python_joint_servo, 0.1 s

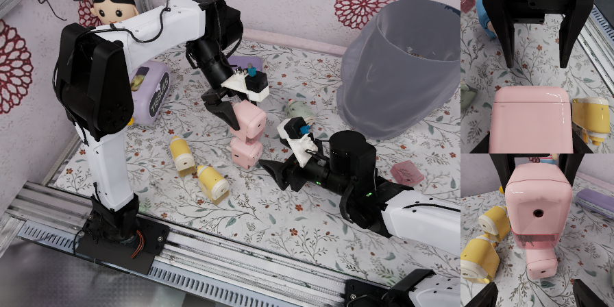R joints 47 76 27 26 -16 -5, 224 6 139, 40 83 -38, 90 -43 0, 74. L joints -20 108 96 -85 41 98, 270 92 181, -30 -58 -76, -90 44 2, 55. Camera -134 -5 695, 50 16 -85, 28 -96 -2
right.servo_j([0.822, 1.331, 0.478, 0.452, -0.287, -0.095])
right.gripper.move(0.074)
left.servo_j([-0.341, 1.884, 1.669, -1.481, 0.712, 1.707])
left.gripper.move(0.055)

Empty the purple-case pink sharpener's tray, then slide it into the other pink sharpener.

right.servo_j([0.832, 1.323, 0.497, 0.484, -0.273, -0.073])
left.servo_j([-0.345, 1.866, 1.668, -1.490, 0.728, 1.700])
left.gripper.move(0.030)
